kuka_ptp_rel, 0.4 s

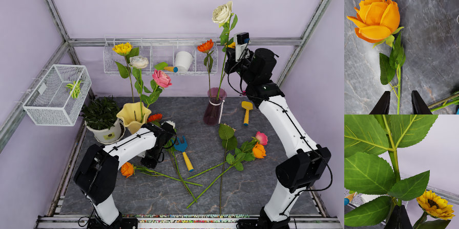R joints 14 104 111 -5 -6 -9, 539 -153 471, 94 34 4, 33 -93 15, 3. L joints -35 98 71 -68 -12 -109, 249 168 81, 5 20 -98, 96 -29 -1, 27. Camera -139 64 889, 64 0 -77, 0 -100 0

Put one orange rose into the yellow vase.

R: PTP_REL {A1 -0.33, A2 0.53, A3 -8.98, A4 6.86, A5 -2.22, A6 -1.03}
R: GRIP(0.0)
L: GRIP(25.6)
